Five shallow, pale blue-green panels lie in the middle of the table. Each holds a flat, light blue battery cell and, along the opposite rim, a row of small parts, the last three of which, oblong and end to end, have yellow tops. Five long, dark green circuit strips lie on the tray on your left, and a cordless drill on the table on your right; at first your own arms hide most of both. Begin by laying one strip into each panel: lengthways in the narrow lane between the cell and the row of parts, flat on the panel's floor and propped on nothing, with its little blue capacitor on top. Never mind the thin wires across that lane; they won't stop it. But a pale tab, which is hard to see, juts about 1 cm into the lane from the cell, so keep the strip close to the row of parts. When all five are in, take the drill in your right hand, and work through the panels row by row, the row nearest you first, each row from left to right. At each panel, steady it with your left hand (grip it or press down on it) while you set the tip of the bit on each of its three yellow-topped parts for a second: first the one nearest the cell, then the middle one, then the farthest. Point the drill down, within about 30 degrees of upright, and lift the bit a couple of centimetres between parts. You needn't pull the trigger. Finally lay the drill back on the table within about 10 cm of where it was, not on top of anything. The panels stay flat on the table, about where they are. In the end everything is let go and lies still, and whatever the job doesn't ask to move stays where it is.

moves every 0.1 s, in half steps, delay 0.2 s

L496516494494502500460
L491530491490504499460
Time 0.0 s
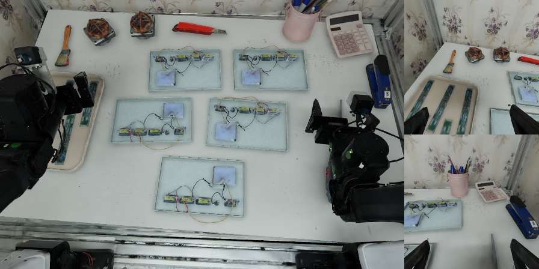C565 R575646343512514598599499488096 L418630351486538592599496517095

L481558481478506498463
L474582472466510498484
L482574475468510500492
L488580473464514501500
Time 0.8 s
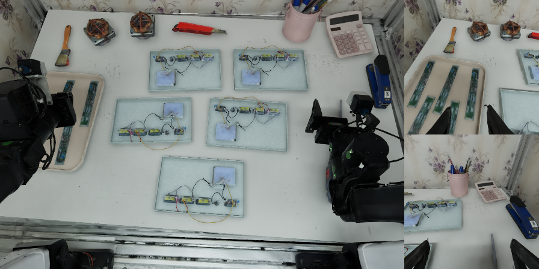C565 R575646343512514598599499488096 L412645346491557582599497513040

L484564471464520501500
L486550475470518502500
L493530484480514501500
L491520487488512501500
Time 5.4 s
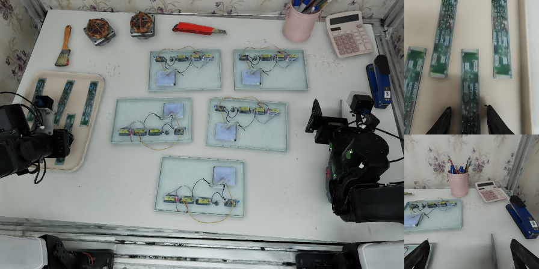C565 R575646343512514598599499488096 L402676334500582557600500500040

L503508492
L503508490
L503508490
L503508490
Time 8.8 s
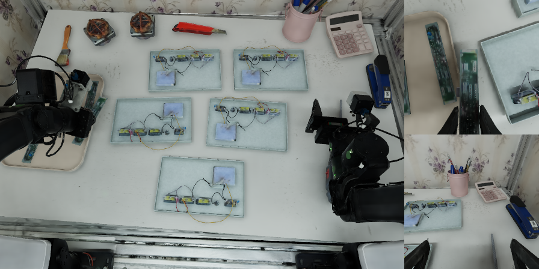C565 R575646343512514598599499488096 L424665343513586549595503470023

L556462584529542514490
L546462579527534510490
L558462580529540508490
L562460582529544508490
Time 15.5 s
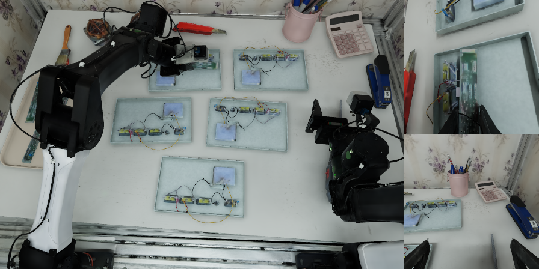C565 R575646343512514598599499488096 L488672391559574532498541409023

L499508516
L499504512
L499496510
L499496510
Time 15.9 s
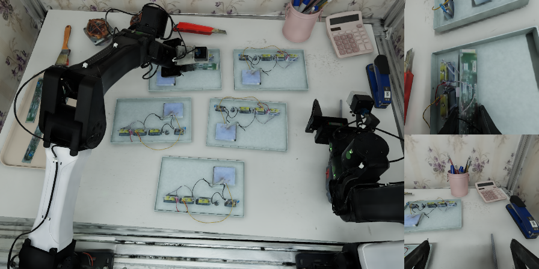C565 R575646343512514598599499488096 L488674392559574532498542409023

L499496510
L499496508
L498498504
hold
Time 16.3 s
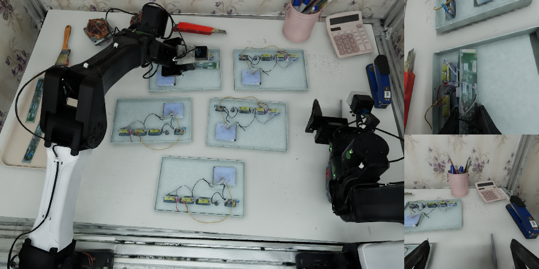C565 R575646343512514598599499488096 L488674393559574533498542409023

hold
L500498502500498500514
L500498500500500500507
hold
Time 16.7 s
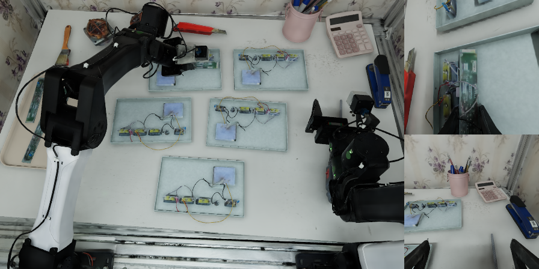C565 R575646343512514598599499488096 L488674393559574533498542409024

hold
hold
hold
hold
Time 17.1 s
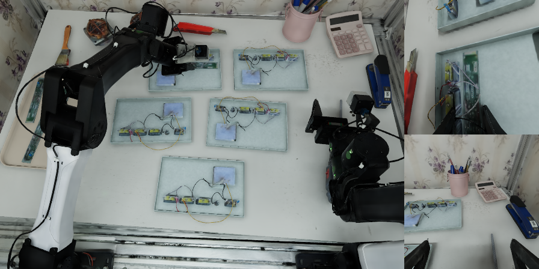C565 R575646343512514598599499488096 L488673394559574534498543410030

L500490494
L501480488
L500458478
L498436470
L473418462500496498500
L453400463504494498500
L433408463506486496500
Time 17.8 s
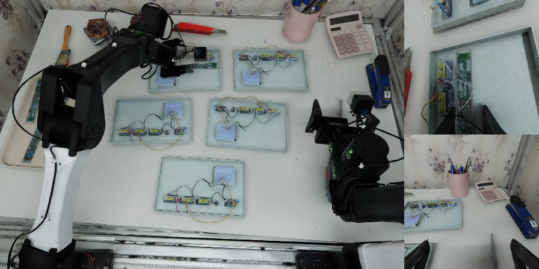C565 R575646343512514598599499488096 L487673390558575531498540408029

L418426470504478496500
L420448480504476496500
L421460486504472496500
L422464482504470496500
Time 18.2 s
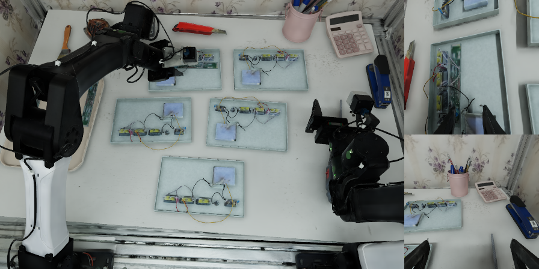C565 R575646343512514598599499488096 L479666382556577532503536407029

L431460483504472496500
L425452487506468494500
L421450488506464494500
L427456483504466494500
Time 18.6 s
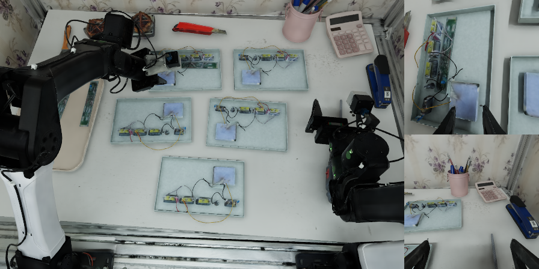C565 R575646343512514598599499488096 L467667376552578535516531406029

L423458484504464494500
L420460482504462494500
L426464481504464494500
L422464482504462494500
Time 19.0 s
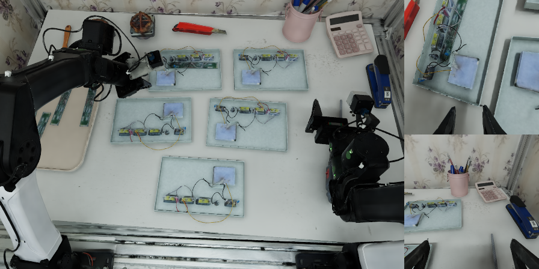C565 R575646343512514598599499488096 L456665371547579540531528409029

L420464480504460494500
L428466481504464494500
L424466479504462494500
L420466480503460492500
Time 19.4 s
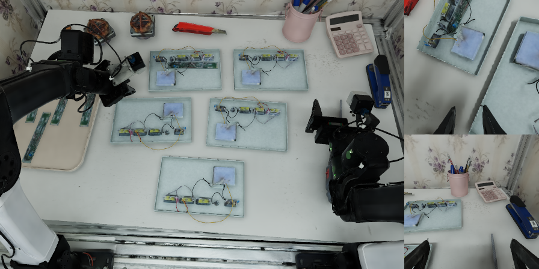C565 R575646343512514598599499488096 L445665366540580545548523416029

L430470479504464494500
L424470477503462492500
L422472476503462492500
L430474477504466494500
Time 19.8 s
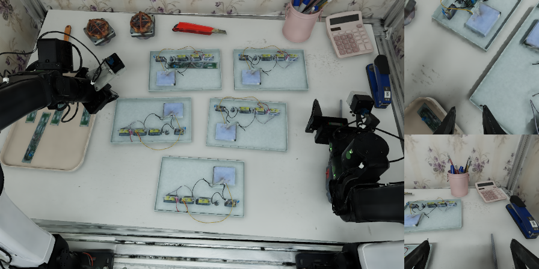C565 R575646343512514598599499488096 L434664361534580549564519425029

L426472475504464494500
L424474473503462492500
L430476473503466492500
L424476471503464492500
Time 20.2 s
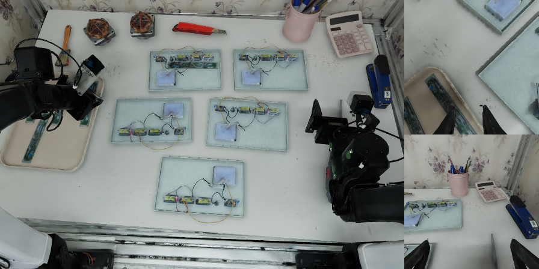C565 R575646343512514598599499488096 L424663357528581552577514437029

L424476469503464492500
L430478469504468494500
L427478467506466494500
L427480463505466492500
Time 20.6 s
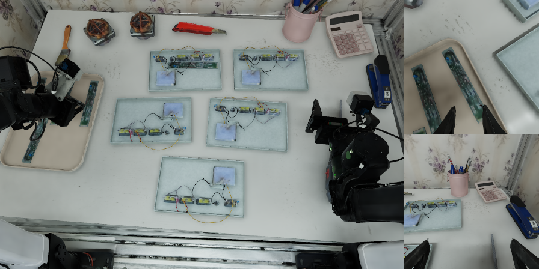C565 R575646343512514598599499488096 L412663352522581555588509453029

L433482467505470492500
L430484469505472492500
L436488471505476492500
L442492468505476492500
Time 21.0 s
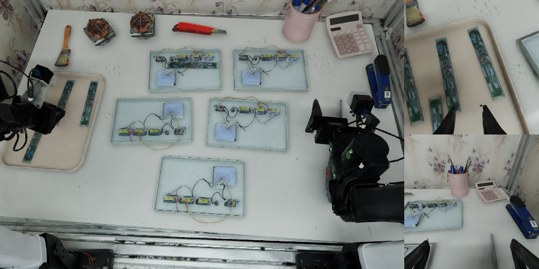C565 R575646343512514598599499488096 L400663347514581557595505469029

L464490477506484494500
L475494482508490495500
L477494488510494497500
L475496488510494497500
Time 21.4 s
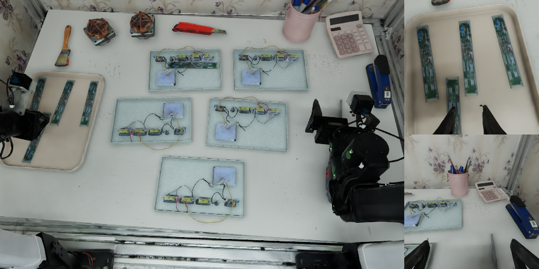C565 R575646343512514598599499488096 L391664342510581557598501481029

L475496490510494499500
L481496493508496499500
L483498493508498499500
L484498495508498499500
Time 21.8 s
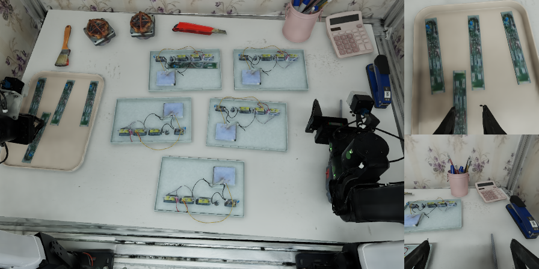C565 R575646343512514598599499488096 L387665340509581559599500485029

L483502493506498498500
L485506491
L491504493
L496498496
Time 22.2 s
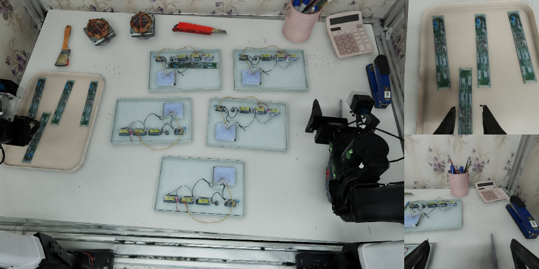C565 R575646343512514598599499488096 L385666339508580560599499488029

L500496500506502502500
L500496500506502502500
L500496498506502502500
L500496498
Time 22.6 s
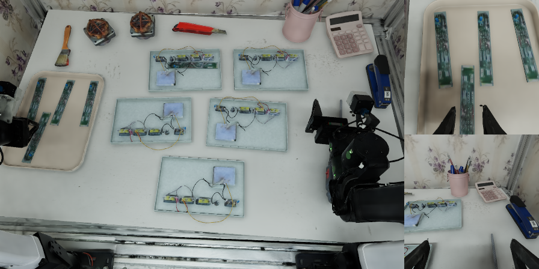C565 R575646343512514598599499488096 L384666339508580560599499489029

L498494500
L496490502
L498490502
L500492502
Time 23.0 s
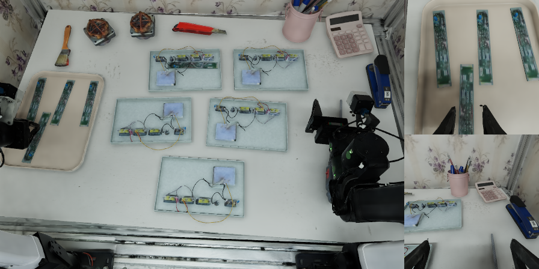C565 R575646343512514598599499488096 L384667338508579560599499488029

L500494500
L500494500
L500496500
hold
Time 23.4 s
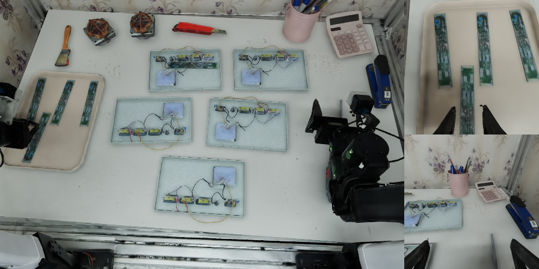C565 R575646343512514598599499488096 L384666339508579561599499488029

hold
hold
hold
L496512498500500500510
L494524498500500500510
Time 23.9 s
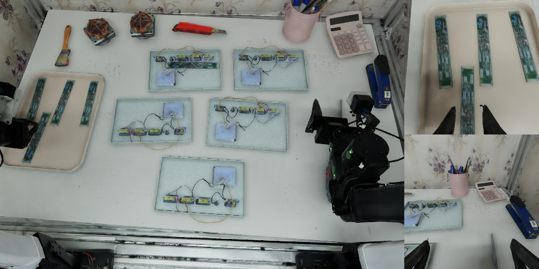C565 R575646343512514598599499488096 L384666339508578562599500488029

L492536499500500500506
L492544499
L496540498
L496534500
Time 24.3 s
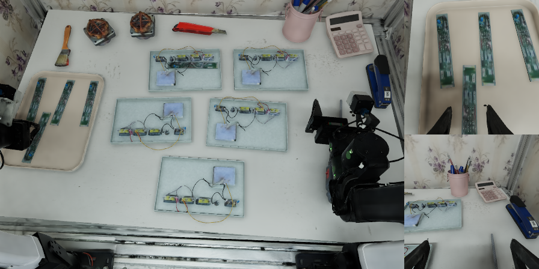C565 R575646343512514598599499488096 L383668338507578562599501488039

L498528502
L498532502
L500530500
L502530496
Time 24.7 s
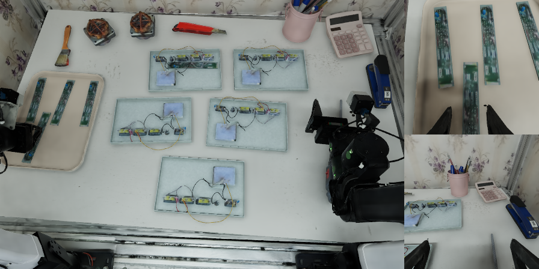C565 R575646343512514598599499488096 L382671338507578563599501488039

L502528494494500496500
L503530492492500497500
L503528492492500497500
L502522494494500496500
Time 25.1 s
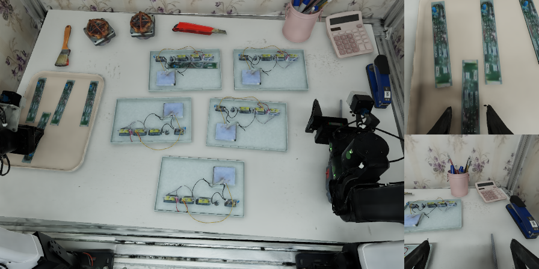C565 R575646343512514598599499488096 L383674338507578562599501488039

L502520494494500498500
L502520494
L502520494494500496500
L502520494494500496500
L502516496
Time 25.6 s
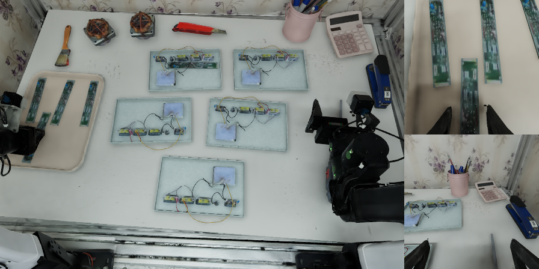C565 R575646343512514598599499488096 L383674338507578562599500488039

L500508498
L500508496
L500508496
L502508496
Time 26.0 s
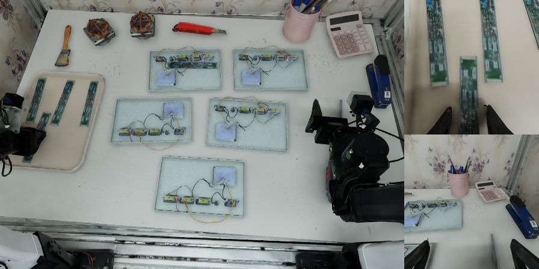C565 R575646343512514598599499488096 L383676338508579561599500487039

L502508496
L502508494
L502508494
L502506494
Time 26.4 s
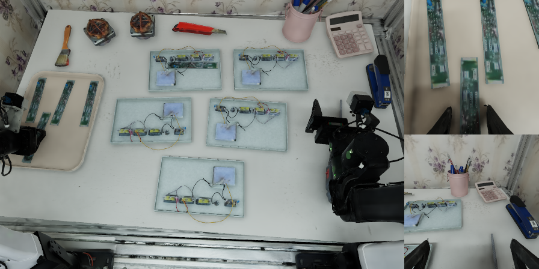C565 R575646343512514598599499488096 L383676338508578561599500487039

L502506494
L502506494498498500476
L502506494498498500476
L504506494498498498487
L506506494498498498493
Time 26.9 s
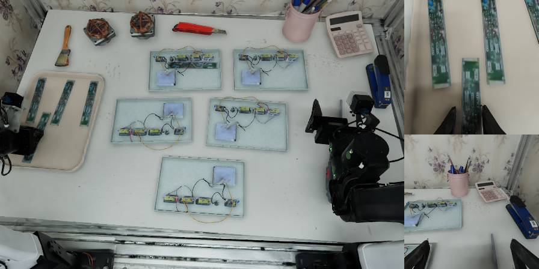C565 R575646343512514598599499488096 L382676338508578562599500487026

L504506494498498498493
L504506494498500498493
L504462498
L502418500502500500490
L502420500
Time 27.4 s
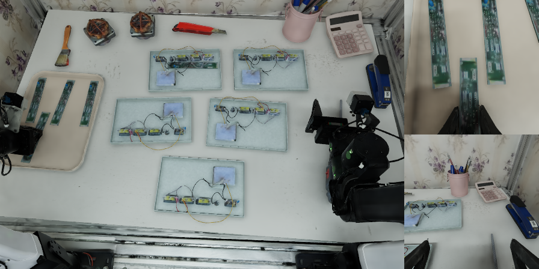C565 R575646343512514598599499488096 L382676338508579561599500487023

L497428510508500503490
L491448519510500505490
L489460521510500505490
L510434527515502507490
